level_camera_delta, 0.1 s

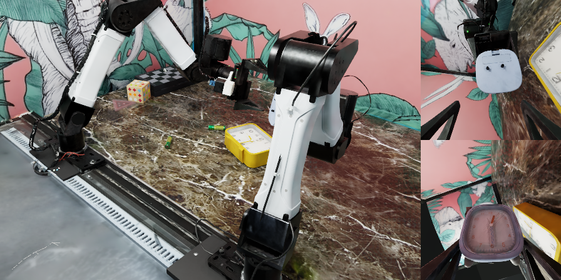R 186 449 883, -42 12 90, -22 95 -23, 90. L 142 438 982, 76 8 -65, -20 97 -11, 94. Camera 579, 0 51 86, 100 0 0

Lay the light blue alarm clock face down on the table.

R498487505506499496489 L500500500
